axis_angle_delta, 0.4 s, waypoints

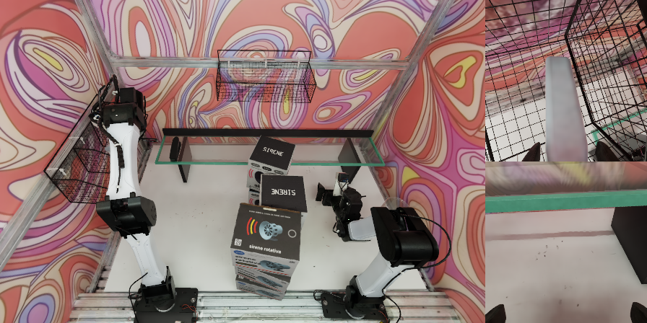R 415 -299 90, 96 0 -29, -1 -100 -4, 92. L 393 469 328, 31 58 -76, 94 -30 15, 40. Camera -155 54 881, 66 2 -75, 3 -100 0

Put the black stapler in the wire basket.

left position: 0.4 -4.4 5.6; rotation: 0.61 -0.30 -0.74 22.1; gripper: 4.0
